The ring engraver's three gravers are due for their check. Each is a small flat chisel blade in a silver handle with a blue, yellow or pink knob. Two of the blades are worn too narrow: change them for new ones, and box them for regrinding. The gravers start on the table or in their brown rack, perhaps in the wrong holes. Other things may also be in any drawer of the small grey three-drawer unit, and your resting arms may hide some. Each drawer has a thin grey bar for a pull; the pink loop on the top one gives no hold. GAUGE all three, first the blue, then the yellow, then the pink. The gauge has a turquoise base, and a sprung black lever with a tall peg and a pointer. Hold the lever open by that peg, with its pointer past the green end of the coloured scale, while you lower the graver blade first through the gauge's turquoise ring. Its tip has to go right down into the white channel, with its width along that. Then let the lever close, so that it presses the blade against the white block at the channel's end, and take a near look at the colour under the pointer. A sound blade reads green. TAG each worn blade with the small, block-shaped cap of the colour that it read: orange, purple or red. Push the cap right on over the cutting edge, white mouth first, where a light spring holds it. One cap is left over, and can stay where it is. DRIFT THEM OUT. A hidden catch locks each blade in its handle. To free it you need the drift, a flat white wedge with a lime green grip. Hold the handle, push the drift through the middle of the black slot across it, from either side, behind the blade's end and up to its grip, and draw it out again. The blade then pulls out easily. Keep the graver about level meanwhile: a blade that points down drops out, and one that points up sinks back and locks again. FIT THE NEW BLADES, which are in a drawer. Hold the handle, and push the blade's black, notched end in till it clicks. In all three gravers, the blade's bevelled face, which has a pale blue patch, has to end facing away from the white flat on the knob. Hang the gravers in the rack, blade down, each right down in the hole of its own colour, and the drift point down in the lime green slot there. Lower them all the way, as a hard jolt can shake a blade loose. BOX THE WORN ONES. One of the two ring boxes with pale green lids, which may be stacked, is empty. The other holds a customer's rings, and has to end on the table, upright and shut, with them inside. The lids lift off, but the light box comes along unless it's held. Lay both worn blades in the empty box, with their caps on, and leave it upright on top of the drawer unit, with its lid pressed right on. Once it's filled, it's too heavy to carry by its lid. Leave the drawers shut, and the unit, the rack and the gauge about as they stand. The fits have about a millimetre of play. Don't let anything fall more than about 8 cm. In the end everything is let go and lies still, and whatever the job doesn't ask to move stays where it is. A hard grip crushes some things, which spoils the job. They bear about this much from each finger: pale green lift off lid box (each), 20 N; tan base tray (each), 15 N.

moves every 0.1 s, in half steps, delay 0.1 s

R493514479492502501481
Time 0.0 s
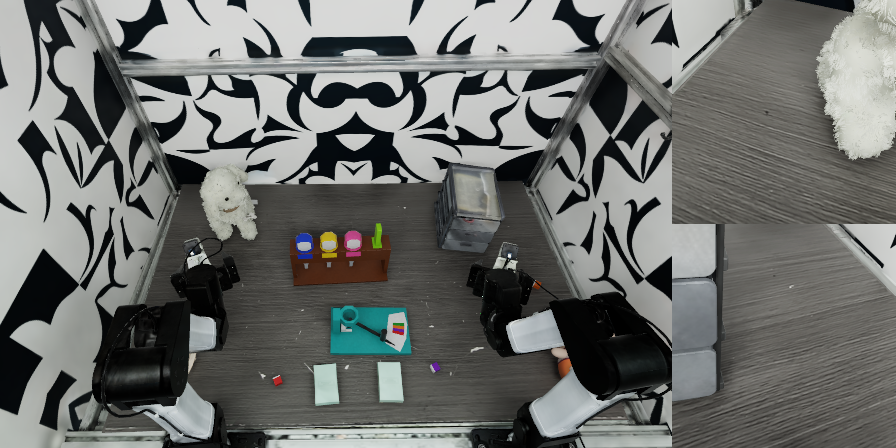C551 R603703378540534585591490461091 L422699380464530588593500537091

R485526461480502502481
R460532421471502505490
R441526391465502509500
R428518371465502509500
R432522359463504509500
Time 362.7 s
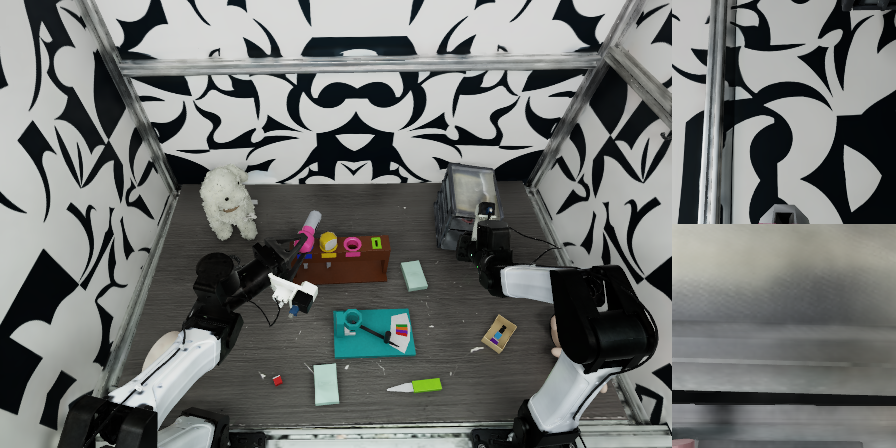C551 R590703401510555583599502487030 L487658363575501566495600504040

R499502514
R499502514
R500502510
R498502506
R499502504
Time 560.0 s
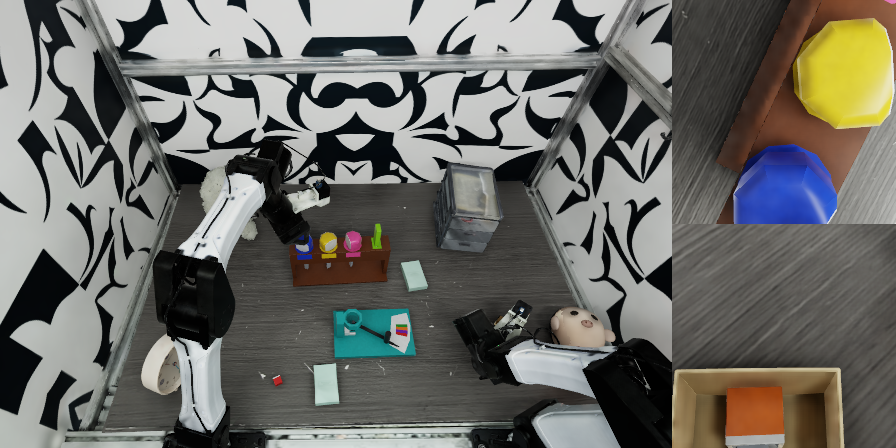C551 R600721341551567554573499432068 L482679386532593517546500411059

R494496508
R498496503
hold
hold
hold
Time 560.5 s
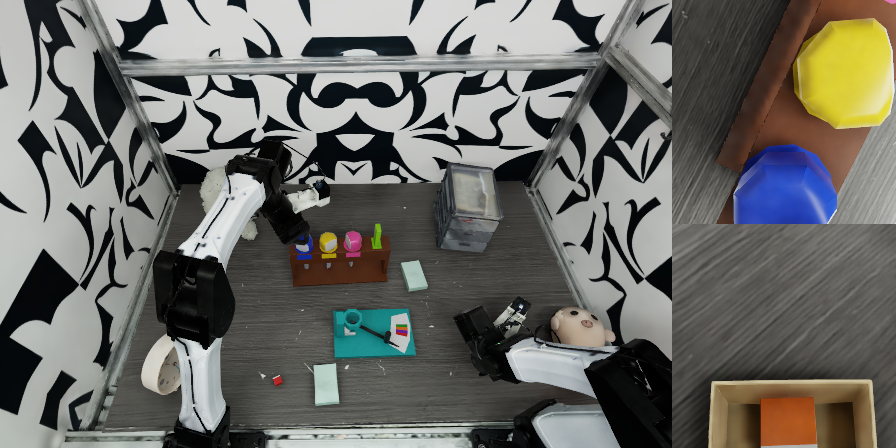C551 R599720343549567555574501433068 L482679386532593517546500411059

hold
R501502498500500500495
R501500498500500500495
R501502498500500500495
R501502498500500500495
R501502498498500499495
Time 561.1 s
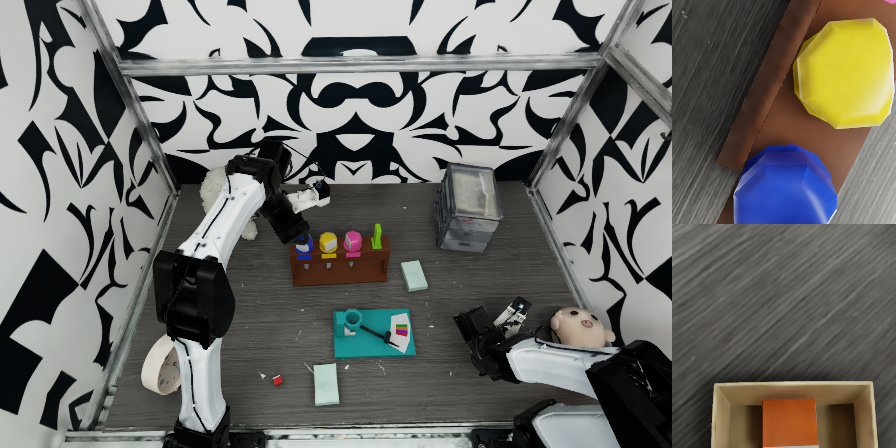C551 R599720343549567555574501433063 L482679386532593517546500411059

R501502498498500499495
hold
hold
hold
hold
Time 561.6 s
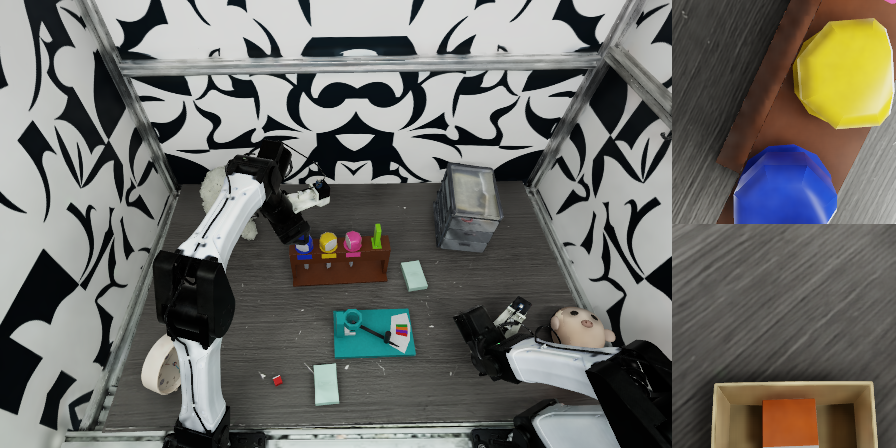C551 R599720343549567555574501433057 L482679386532593517546500411059

hold
R501502498500500500495
R501502498500500500495
R501502498500500500495
R501502498500500500495
R501502498500500500495
hold
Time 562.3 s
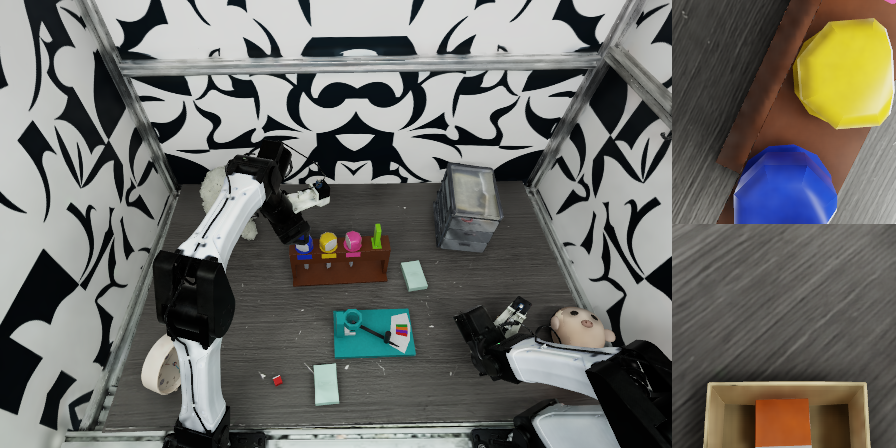C551 R599720343549567555574501433049 L482679386532593517546500411059

hold
hold
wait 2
R501502498500500500495
R501502498500500500495
R500500500500500500495
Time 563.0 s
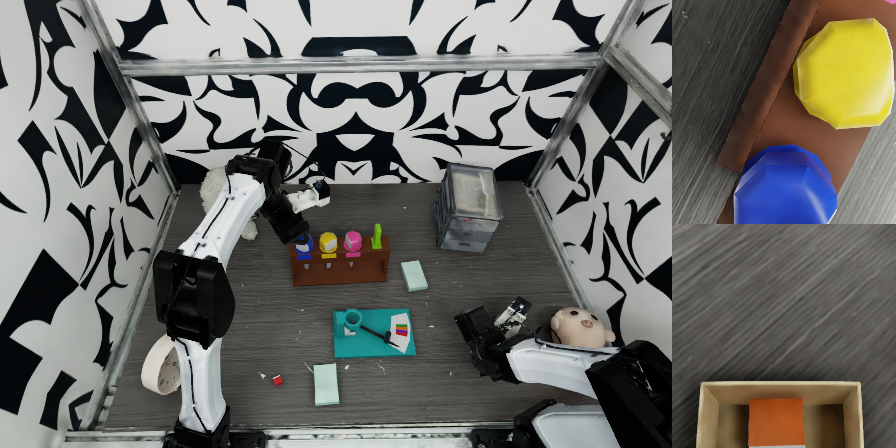C551 R599720343549567555574501433046 L482679386532593517546500411059

R500500500500500500495
R500500500500500500495
R500502500500500500508
hold
hold
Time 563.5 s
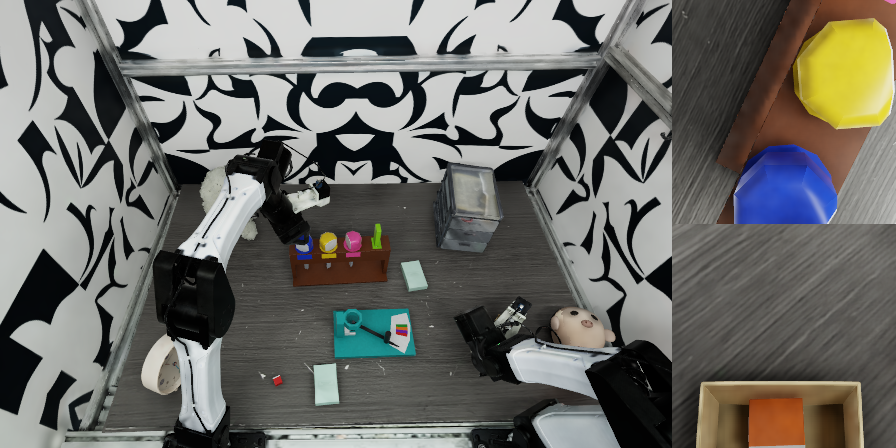C551 R599720343549567556574501433046 L482679386532593517546500411059

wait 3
R501498493497502498500
R503496487495502496500
R502482478491500495500
R498468473489500494500
R484442488495494496500
R472418514503488500500
R470400555504478501500
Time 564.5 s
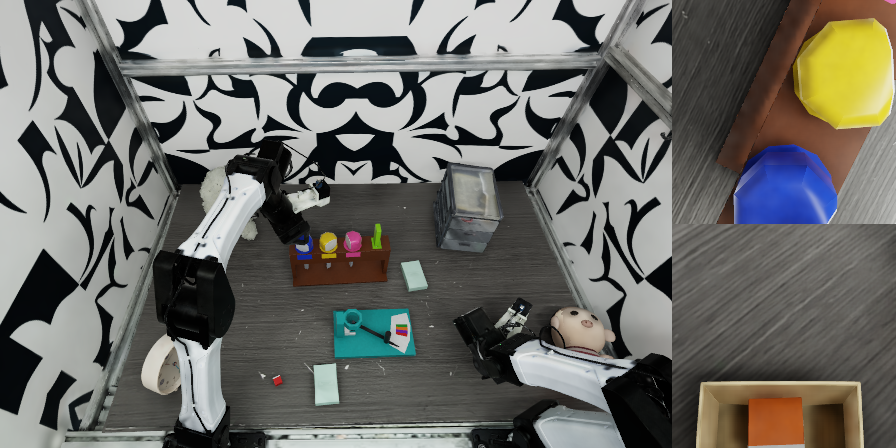C551 R599717340549568554576497435046 L482679386532593517546500411059

R473394580501468498500
R480394601497460498500
R483394613497456498500
R478390622500454497500
R473388629501452498500
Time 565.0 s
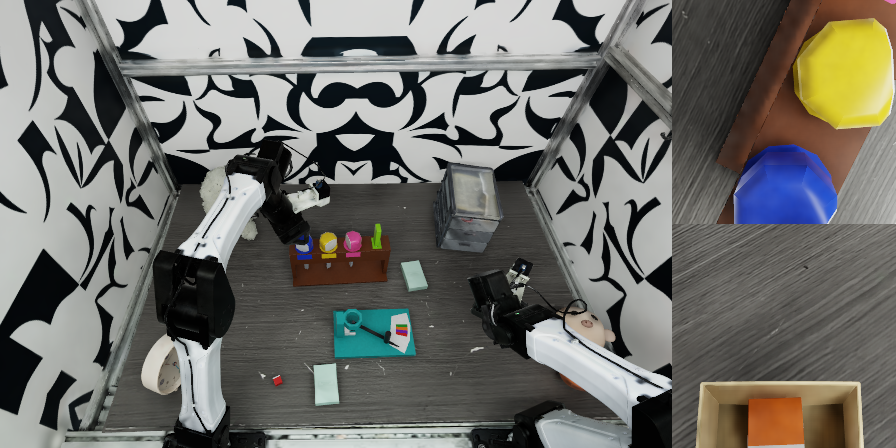C551 R596699356539569561584499446046 L482679386532593517546500411059

R472386630504452501500
R475382630506452502500
R477386631507454501500
R475392633507456501500
R478416640507462501500
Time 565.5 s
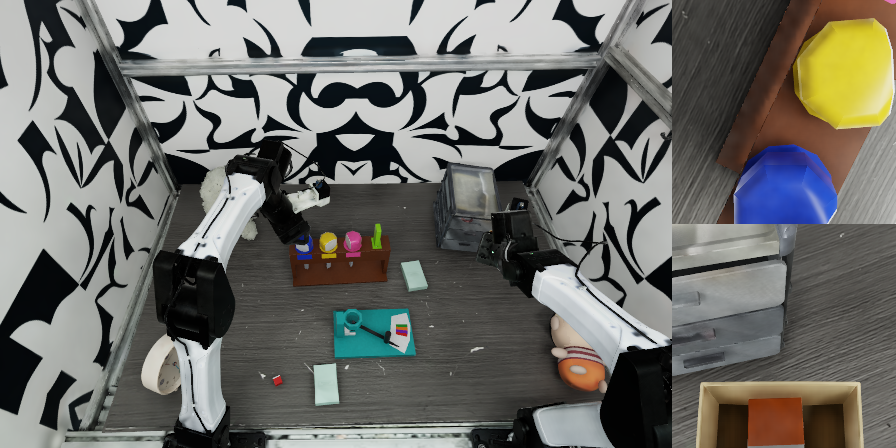C551 R595681381524569568594500467046 L482679386532593517546500411059

R480436644506468502500
R483456646507472501500
R483464646507474501500
R485470623510480500500
R490472601512484501500
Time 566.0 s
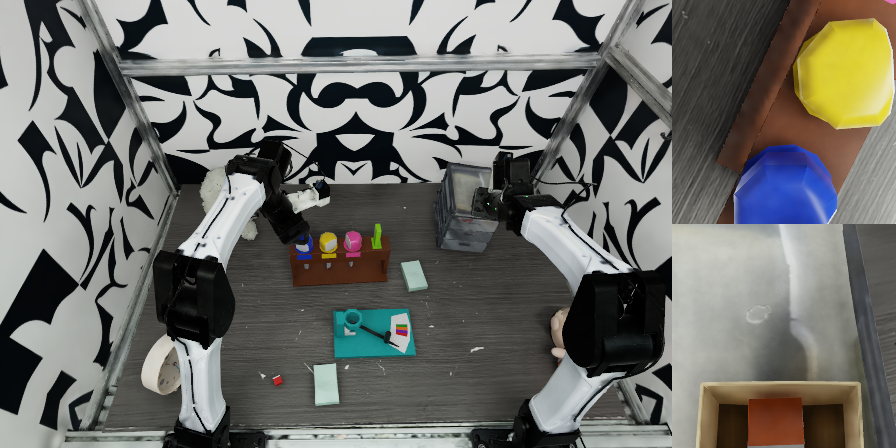C551 R594677410513569571598500481046 L482679386532593517546500411059

R490484558512490501500
R492490537512492501500
R492490519512494501500
R493490515510496503500
R493490512509496502500
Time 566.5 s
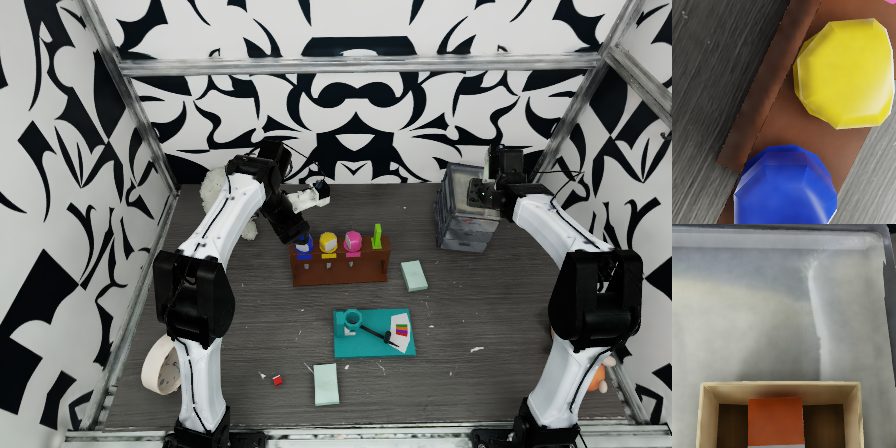C551 R594680418511569572599500485046 L482679386532593517546500411059

R495482514510496503500
R495482516510496503500
R493488515510498503500
R493494515509498502500
R493498512509498502500
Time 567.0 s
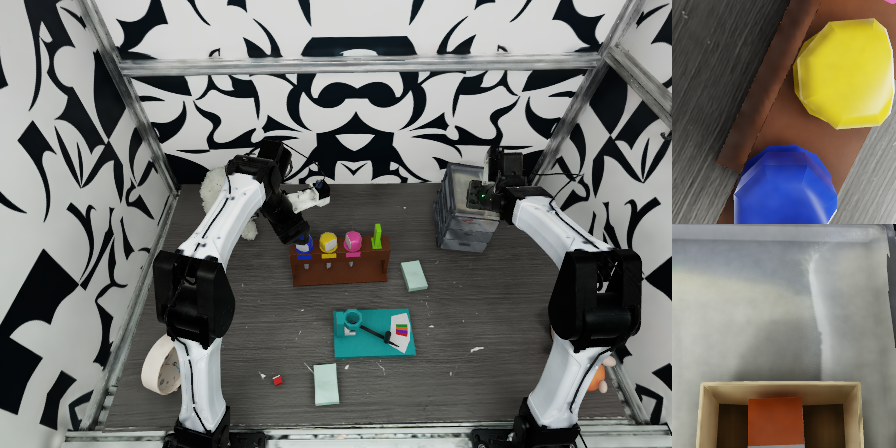C551 R594681418510569572599500485046 L482679386532593517546500411059

R491496511506496502500
R493496509506496502500
R492494507
R492496507
R492496507
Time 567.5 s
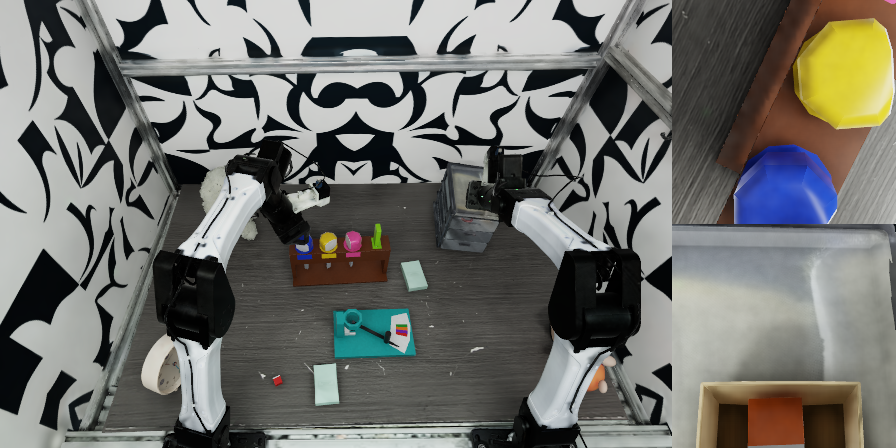C551 R594681419510567573599501485046 L482679386532593517546500411059

R492494507
R494496505
R494496505
R496496505
R496496505
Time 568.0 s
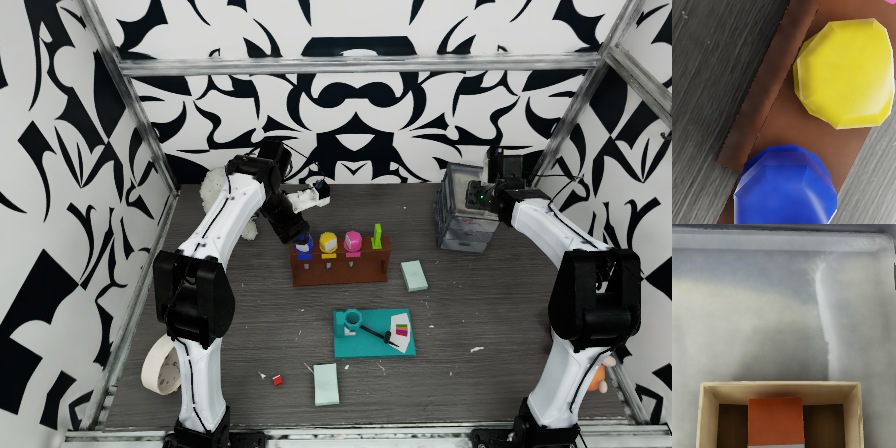C551 R593681419510567574599501486046 L482679386532593517546500411059

R498496503
R499496502
R499496502
R499496502
R499496502
R502496501
R502496501
R502496501
R499496502
R499496502
R500496503
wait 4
R499496502500500500514
hold
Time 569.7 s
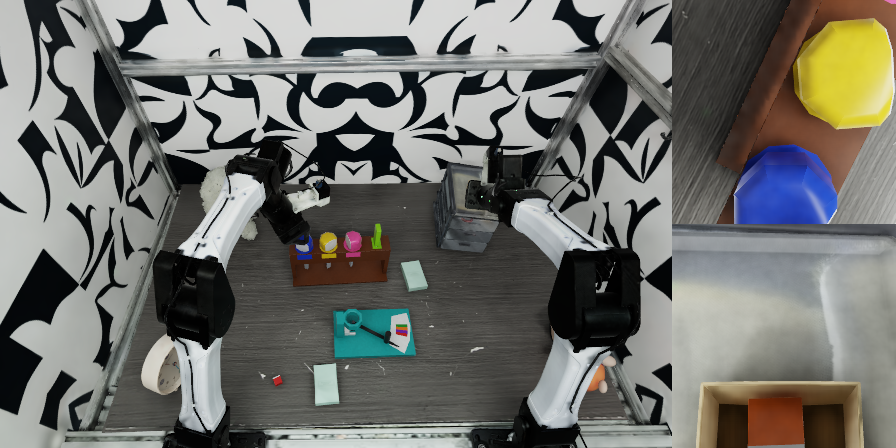C551 R593681420509567574599501487048 L482679386532593517546500411059

R500496500500500500496
R501500498500500500495
R501502498499500502495
hold
hold
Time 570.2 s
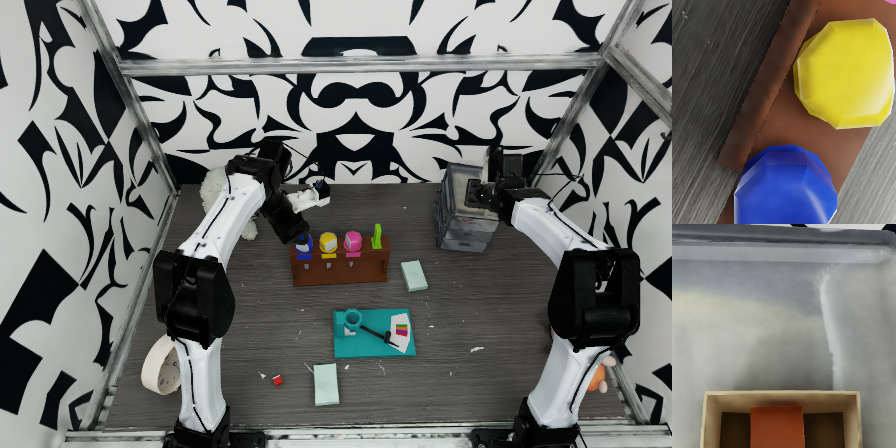C551 R593681420509566575599502487051 L482679386532593517546500411059

hold
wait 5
R500502497
R501502496498502499520
R501504496498502499520
R501500493496500499511
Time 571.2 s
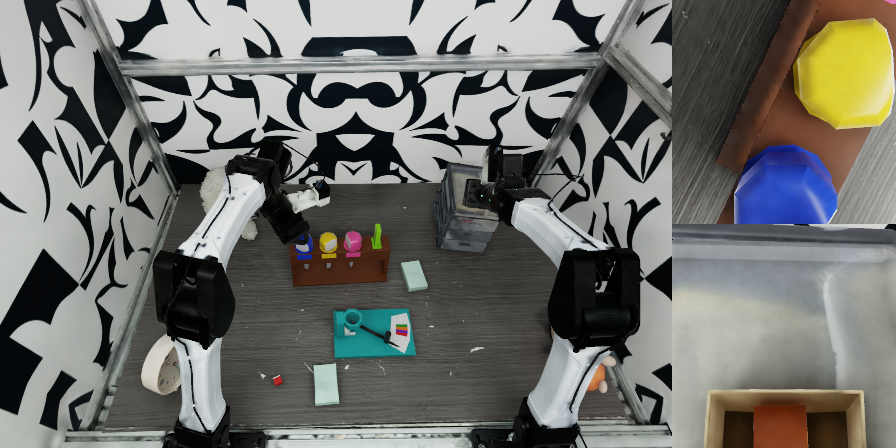C551 R593681420508566574599502487063 L482679386532593517546500411059

R497494490
R495472484
R493452479
R488434457504498501500
R485420435510496500500
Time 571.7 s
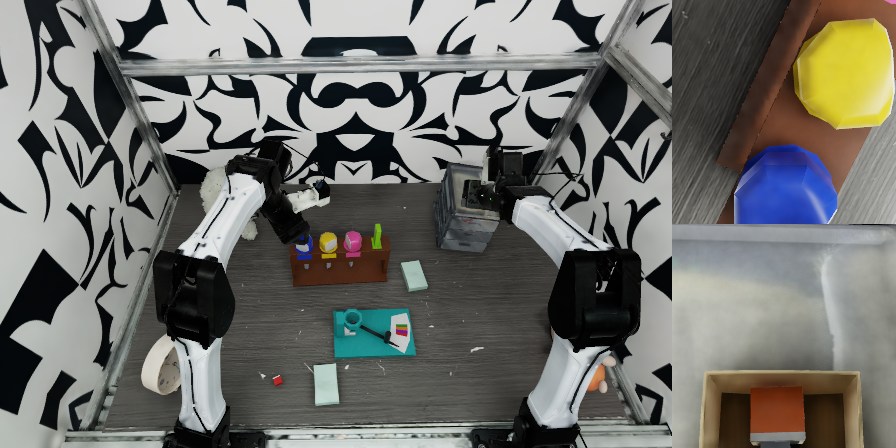C551 R593681418509569572599501487069 L482679386532593517546500411059

R474428396514494501500
R465454369514492501500
R455498369513488500500
R452520386516488502500
R444550416519488502500
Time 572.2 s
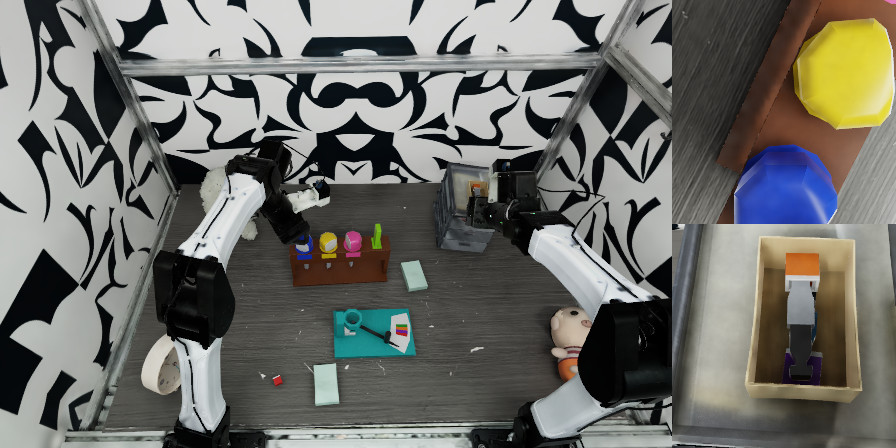C551 R588674397504566575600502492069 L482679386532593517546500411059

R436566432523488503500
R431578446525488504500
R432578450526488505500
R434570454528490506500
R436564455529490508500
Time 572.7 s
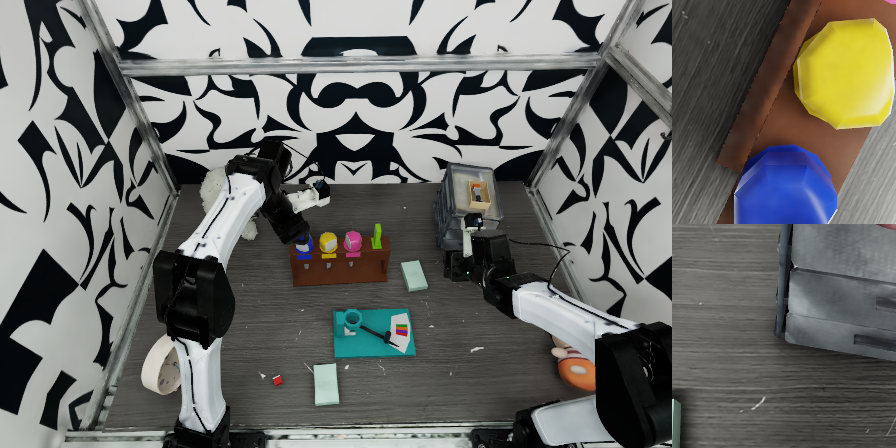C551 R574697379495565576600502506069 L482679386532593517546500411059

R439564458527492508500
R446572458521492506500
R463560466515496504500
R475540473512498504500
R489512489512502504500
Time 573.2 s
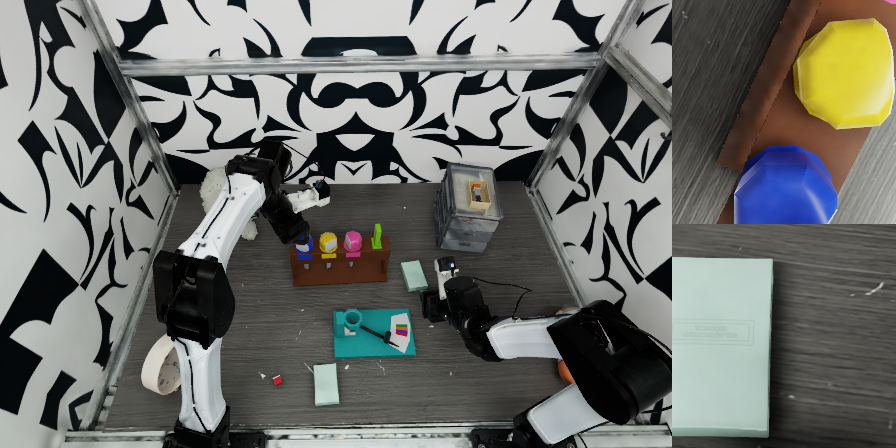C551 R563716367486563576599501517069 L482679386532593517546500411059

R495504491510504503500
R502500494508504503500
R505502491504504501500
R507502491
R507504491
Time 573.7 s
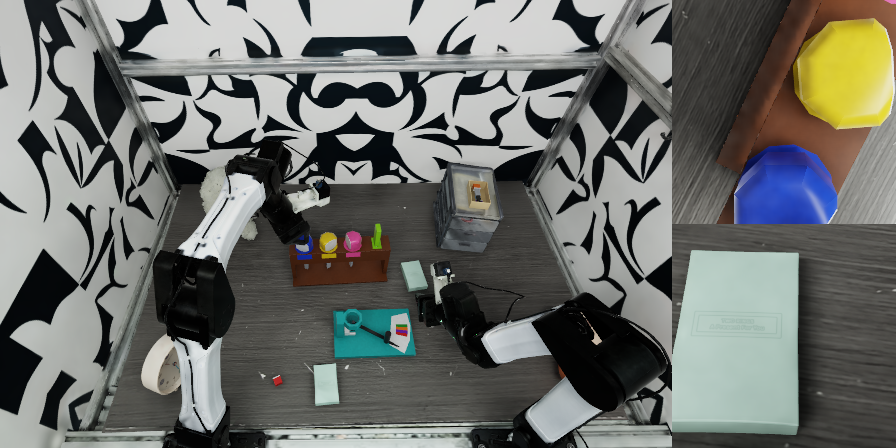C551 R561717366485560579598502518069 L482679386532593517546500411059

R507504491
R509504489
R507504491
R504500495
hold
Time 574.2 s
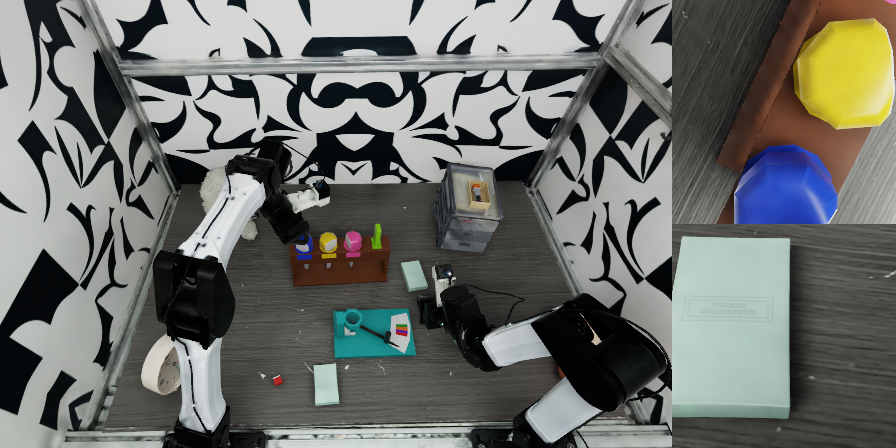C551 R562718365486560579599501517069 L482679386532593517546500411059

R499496502
hold
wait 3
R499494502497500498500
R496490505492500497500
R480464532498500499500
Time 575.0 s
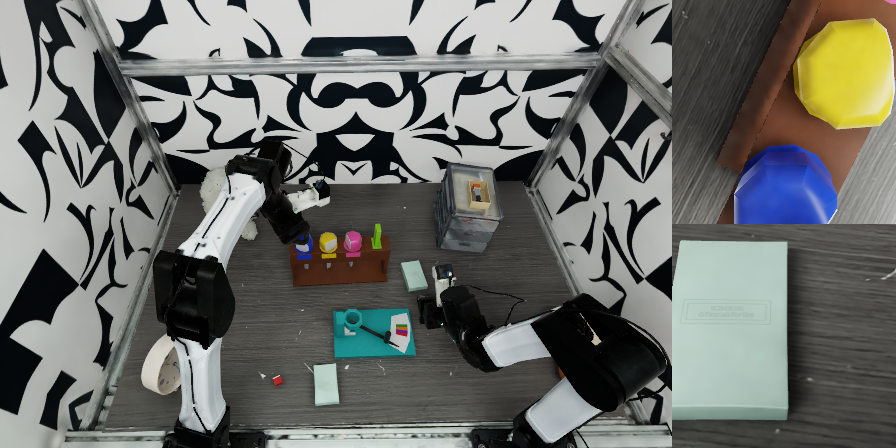C551 R562718365487560579599501516069 L482679386532593517546500411059

R461434566505500504500
R452448584512500507500
R454478586512500507500
R475532554
R491552531498500499500
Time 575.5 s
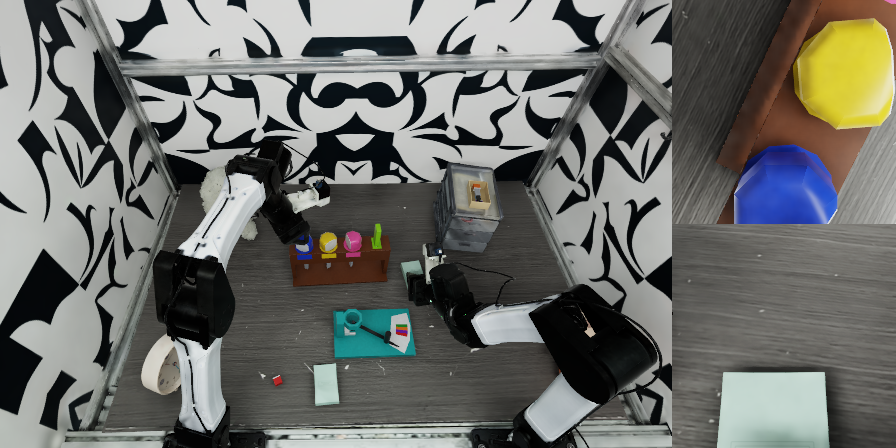C551 R555712377485556582599503516069 L482679386532593517546500411059

R496528522
R494504524
R494492521
R494490518
R495492516
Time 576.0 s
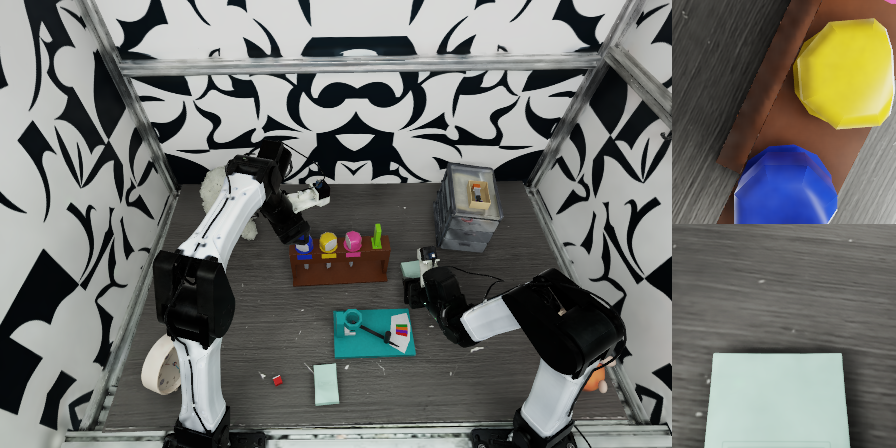C551 R554718379486557581599503516069 L482679386532593517546500411059

R496494515
R498504516498500499500
R496510518
R498516516497500498500
R501522511495500496500
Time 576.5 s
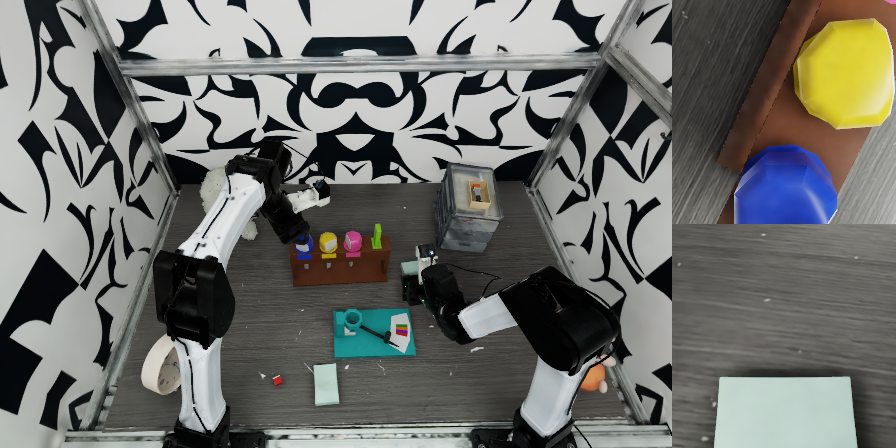C551 R553718381485556581599503516069 L482679386532593517546500411059

R501520511495500496500
R502518514
R501512511
R501506508
R501500506
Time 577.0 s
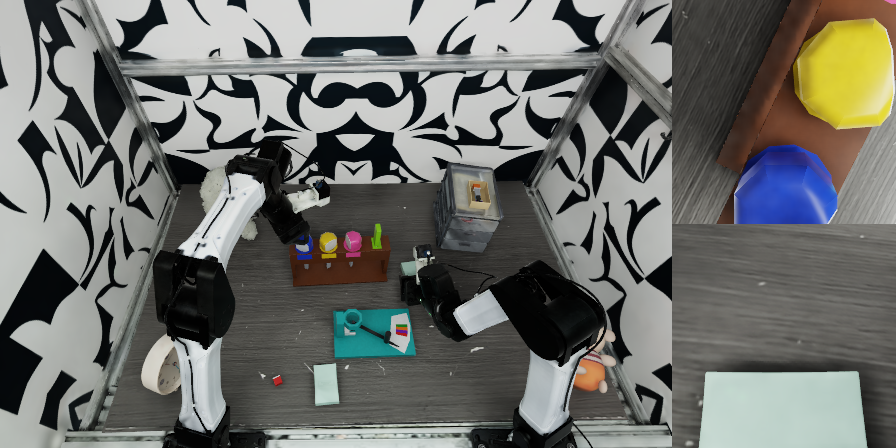C551 R553722382487559580599502515069 L482679386532593517546500411059

R501498506
R501498506
R501498506
R501500506
hold
hold
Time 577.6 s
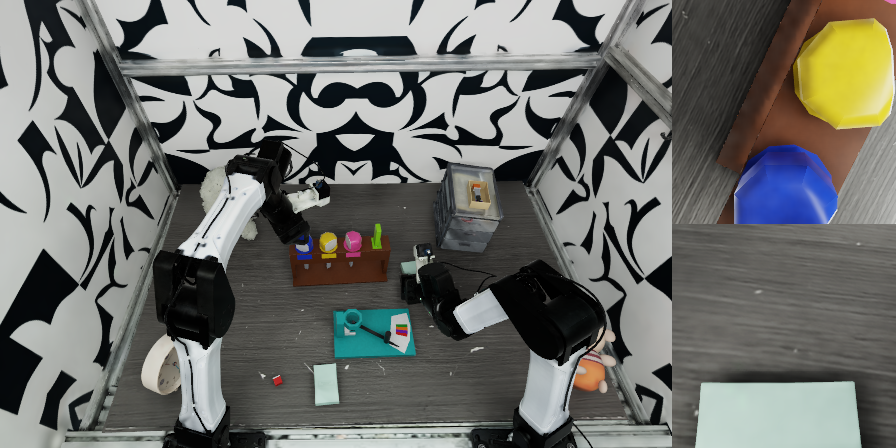C551 R554721383487558580599502515069 L482679386532593517546500411059

hold
hold
hold
R498500499497500500495
R501500498497500500495
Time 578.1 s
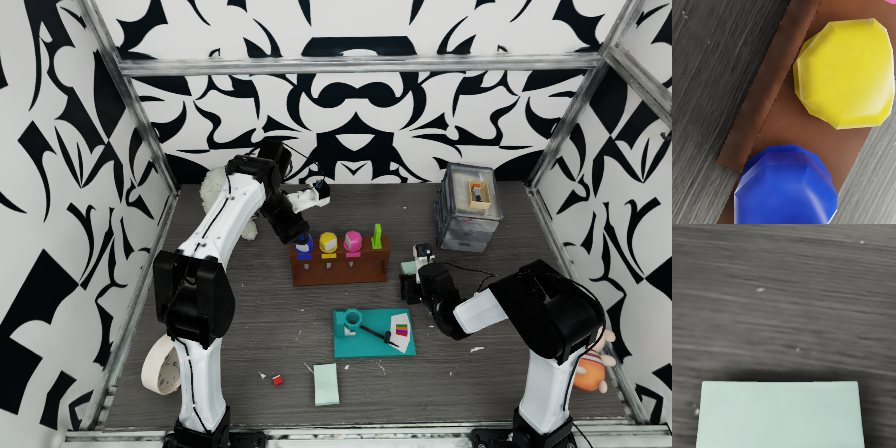C551 R553722383486558580599502516068 L482679386532593517546500411059

R501500498497500500495
R502502497498500499495
R502502497498500499495
R500500497
hold
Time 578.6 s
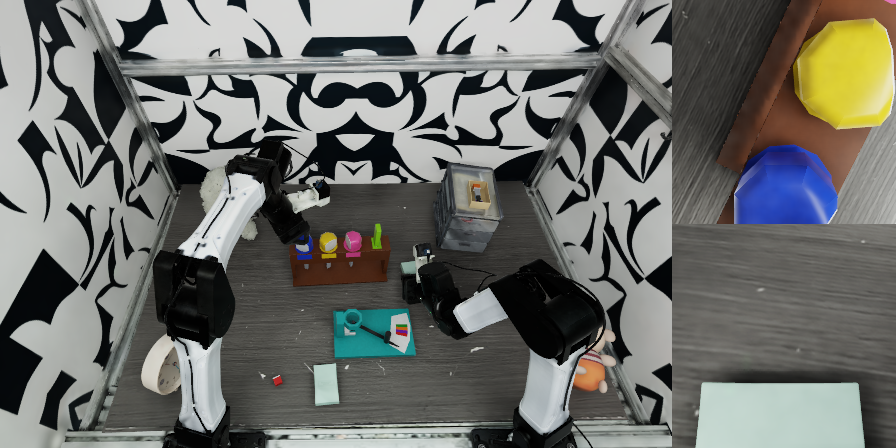C551 R553722383486559580599502516060 L482679386532593517546500411059

hold
hold
R500496500502500501495
R500496500502500501495
R500496500502500501495
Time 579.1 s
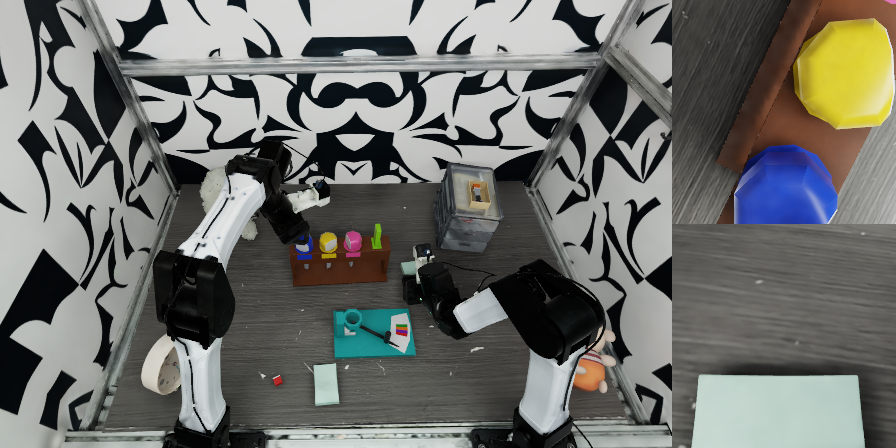C551 R554722383486560579599501516057 L482679386532593517546500411059

R499496502502500501495
R500496500502500501495
R500496500
R500496500
R499496502
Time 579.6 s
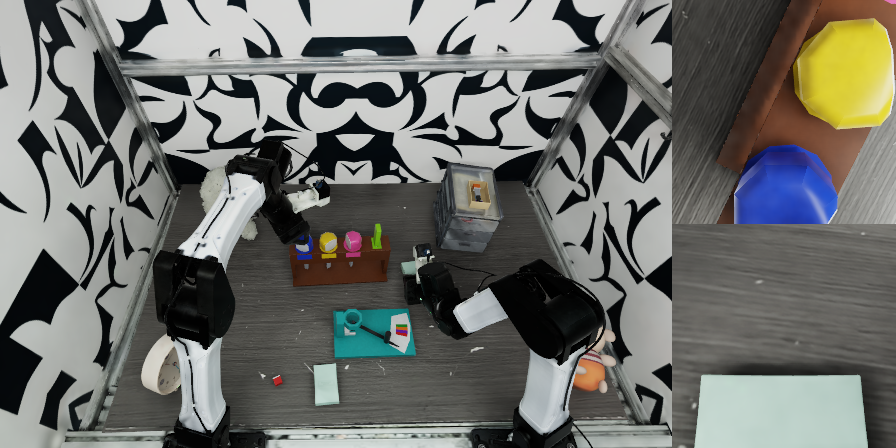C551 R554722383486560579599502516051 L482679386532593517546500411059

R500496500
R500496500
R500496500500500500495
R500498500500500500495
R500498500500500500495
R500500500500500500508
R501502498
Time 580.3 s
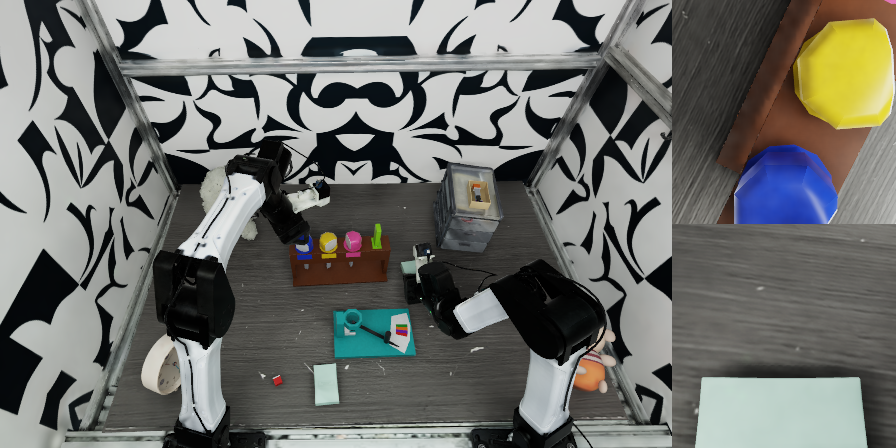C551 R553722383486559580599502516050 L482679386532593517546500411059

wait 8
R501500496
R503498492497500498500
R505486484
R506472476494500495500
R513458467491500495500
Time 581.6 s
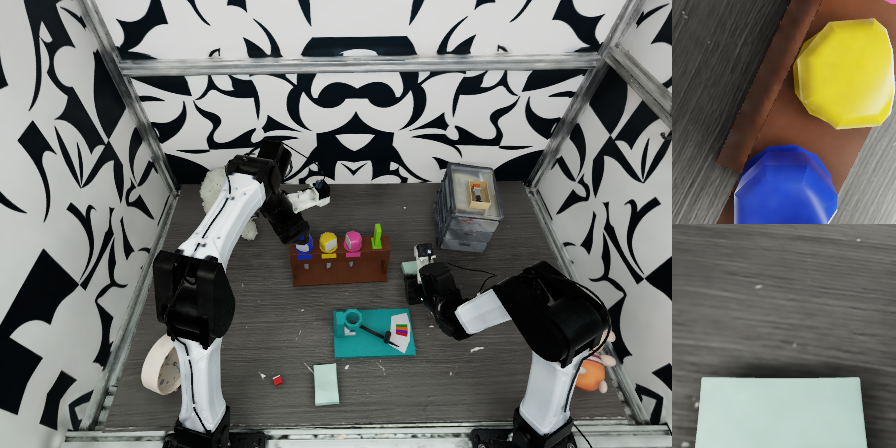C551 R554720382486559580599502516050 L482679386532593517546500411059

R521454463489502494500
R538448471488506493500
R553448481486508492500
R567444492485512493500
R573436504485514493500
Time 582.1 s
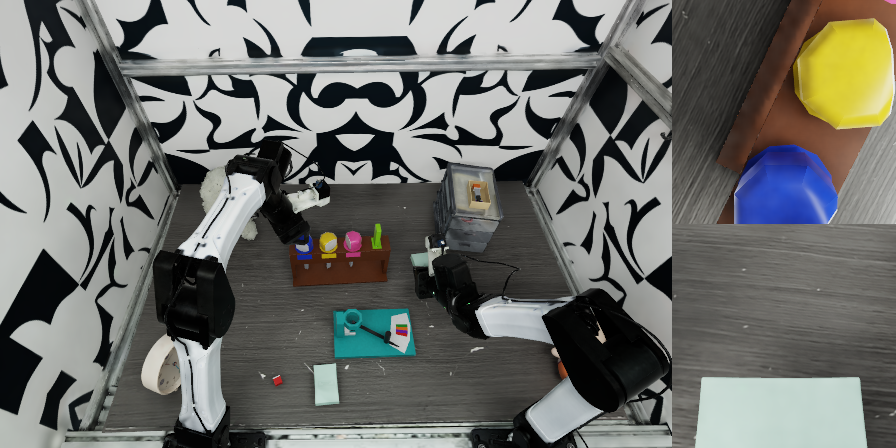C551 R559705378488558580599502513050 L482679386532593517546500411059

R567424512489514494500
R563418513491512495500
R564420509488510496500
R567420509488510496500
R565418510490510497500
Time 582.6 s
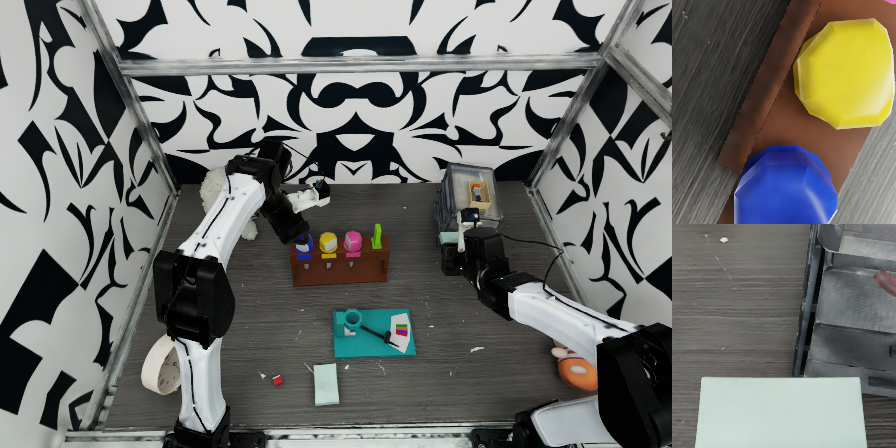C551 R573687383497558581600502501050 L482679386532593517546500411059

R561414512492510497500
R555424530494510498500
R550430546497510498500
R544456574497508498500
R538488595491508498500
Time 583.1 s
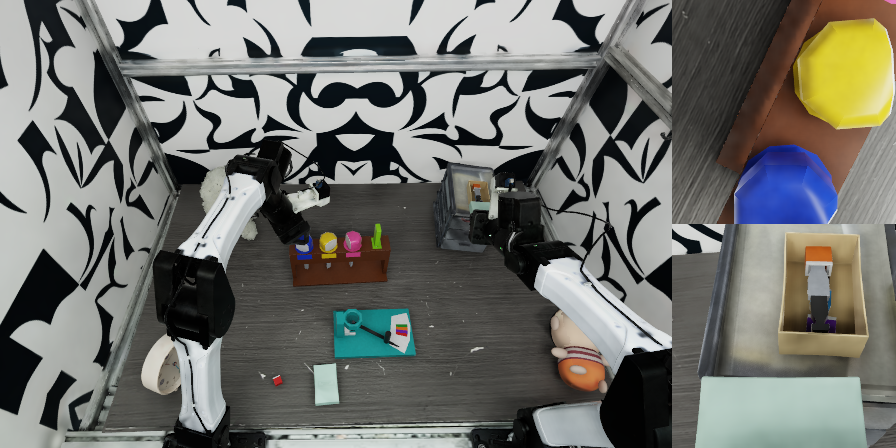C551 R586667391506555583600503491050 L482679386532593517546500411059

R528512591488506499500
R523514578491504498500
R514506551494502498500
R509500537
R506500522
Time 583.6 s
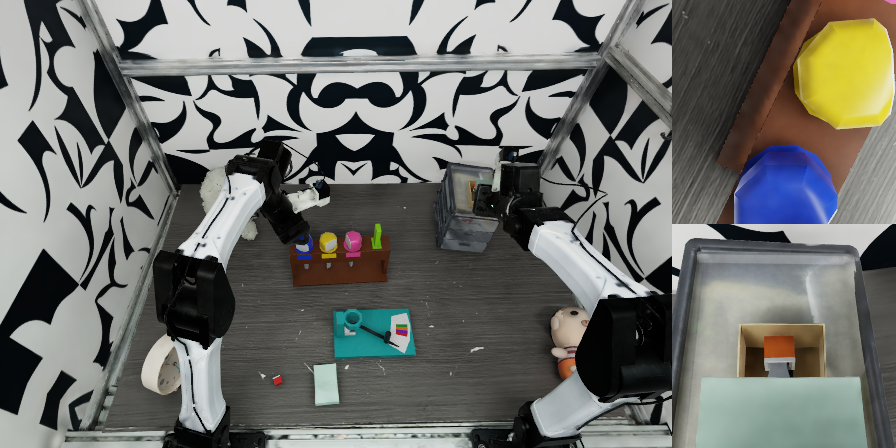C551 R591666406510557582599502487050 L482679386532593517546500411059

R503504515
R503510510
R501510508
R501510508
R501510508
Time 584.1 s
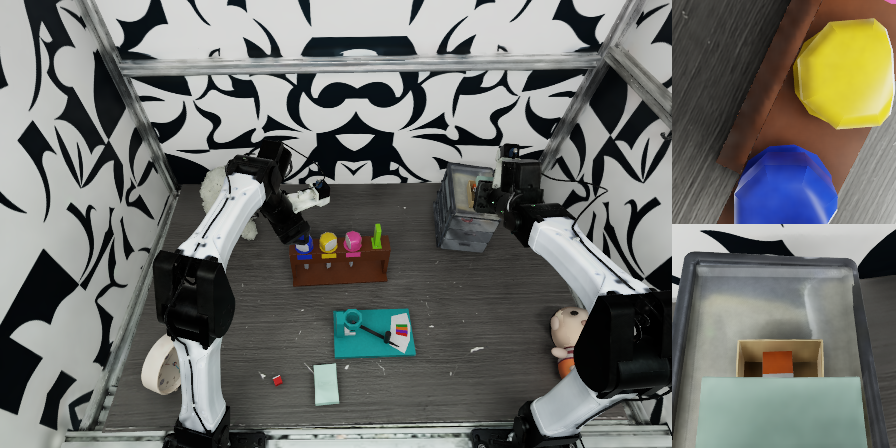C551 R592666407510557582599502487050 L482679386532593517546500411059

R501508508
R502506504
hold
hold
hold
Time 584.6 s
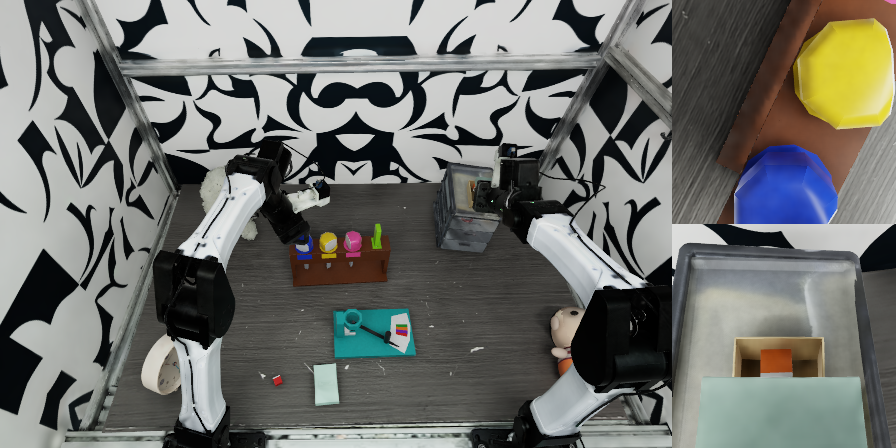C551 R592667408510559580599501487050 L482679386532593517546500411059

hold
R498494506505498504500
R496490512508498509500
R497490520516496515500
R501488528521496522500
R503494532523496526500
